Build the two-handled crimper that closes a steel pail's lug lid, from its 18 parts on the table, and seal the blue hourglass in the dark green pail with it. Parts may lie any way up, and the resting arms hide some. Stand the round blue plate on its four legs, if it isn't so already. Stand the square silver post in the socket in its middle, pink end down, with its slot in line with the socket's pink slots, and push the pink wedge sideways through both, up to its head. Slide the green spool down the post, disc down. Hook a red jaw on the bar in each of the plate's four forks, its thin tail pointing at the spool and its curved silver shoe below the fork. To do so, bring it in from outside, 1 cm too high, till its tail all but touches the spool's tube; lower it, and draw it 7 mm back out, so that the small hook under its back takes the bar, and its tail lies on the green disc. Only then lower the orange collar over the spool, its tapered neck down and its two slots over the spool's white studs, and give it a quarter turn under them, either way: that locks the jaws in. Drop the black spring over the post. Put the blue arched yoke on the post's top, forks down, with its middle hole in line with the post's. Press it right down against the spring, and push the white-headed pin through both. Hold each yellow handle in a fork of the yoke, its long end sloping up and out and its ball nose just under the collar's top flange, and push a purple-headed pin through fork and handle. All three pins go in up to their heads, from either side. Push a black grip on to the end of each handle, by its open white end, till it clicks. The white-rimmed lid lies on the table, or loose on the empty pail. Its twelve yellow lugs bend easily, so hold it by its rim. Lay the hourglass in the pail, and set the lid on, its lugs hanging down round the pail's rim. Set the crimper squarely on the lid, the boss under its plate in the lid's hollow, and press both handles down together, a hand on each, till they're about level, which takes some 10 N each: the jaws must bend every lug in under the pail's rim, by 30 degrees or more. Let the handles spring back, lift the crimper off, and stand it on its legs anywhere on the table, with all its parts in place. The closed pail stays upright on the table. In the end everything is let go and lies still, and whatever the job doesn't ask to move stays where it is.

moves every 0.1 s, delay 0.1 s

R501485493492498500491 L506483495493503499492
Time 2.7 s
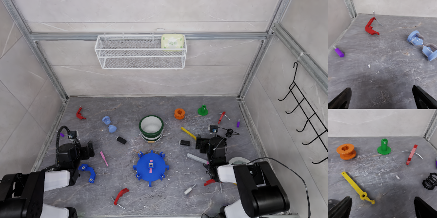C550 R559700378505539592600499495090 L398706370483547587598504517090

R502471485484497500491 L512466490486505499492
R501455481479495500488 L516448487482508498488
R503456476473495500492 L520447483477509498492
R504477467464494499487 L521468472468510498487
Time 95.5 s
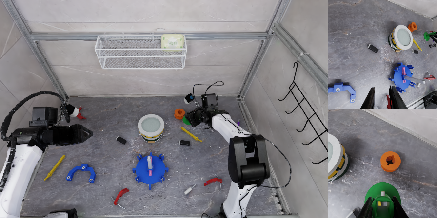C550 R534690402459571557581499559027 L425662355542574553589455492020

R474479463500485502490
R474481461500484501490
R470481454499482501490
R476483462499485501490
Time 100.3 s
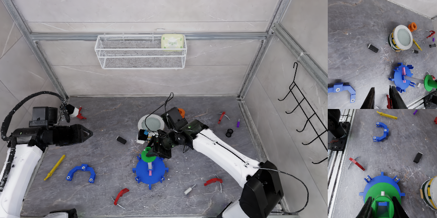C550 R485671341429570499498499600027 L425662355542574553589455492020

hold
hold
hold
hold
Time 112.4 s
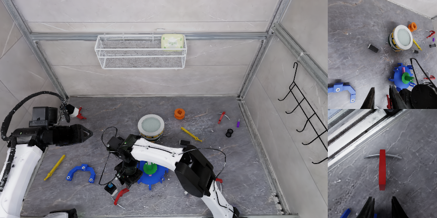C550 R460705318478592469418500557026 L425662355542574553589455492020

R499518495
R499514497
R499513498
R499513497
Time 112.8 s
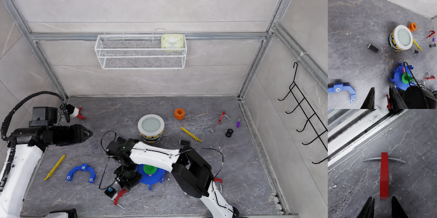C550 R459710317479592469417500556026 L425662355542574553589455492020

R499514496
R499513496500500499500
R500511497
R501508499
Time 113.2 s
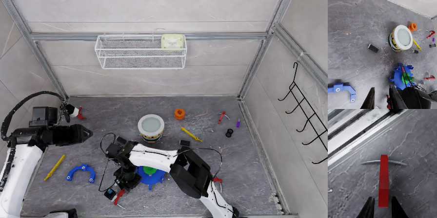C550 R459712316478592469417500556026 L425662355542574553589455492020

R502505500
R503505500
R503505499
R503505499
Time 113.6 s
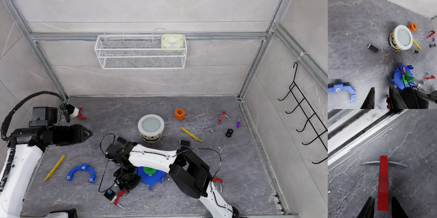C550 R458713315478592469417500556026 L425662355542574553589455492020

R503503500
R501501500
hold
hold
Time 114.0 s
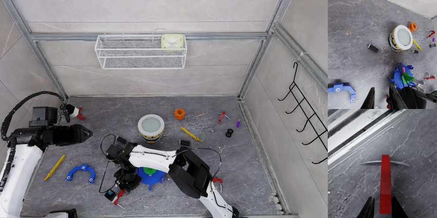C550 R459714315479593469417500556026 L425662355542574553589455492020

R501500500500501500495
R500499500500500500495
R500499500500500500495
R499498500500500501495
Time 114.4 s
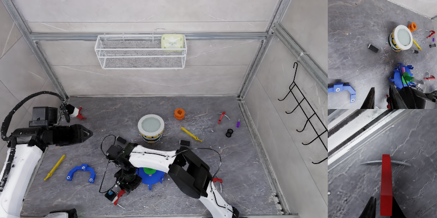C550 R459714315479593469417501556021 L425662355542574553589455492020

R499498501500500501495
R499498501500500501495
R500498500500500501495
R500498500500500501495
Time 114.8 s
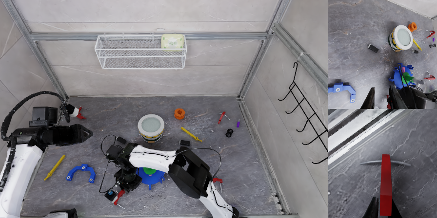C550 R459714315479593469417500556014 L425662355542574553589455492020

R500498500500500500495
R500498500500500500495
R500498500500500500495
R500498500500500500495
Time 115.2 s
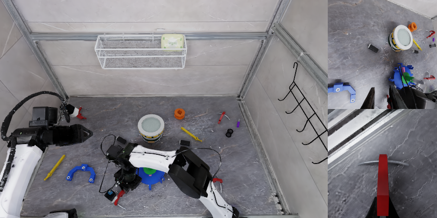C550 R459714315479593469417500556010 L425662355542574553589455492020

R500498500500500500495
R500498500500500500507
R500498500
R500498500
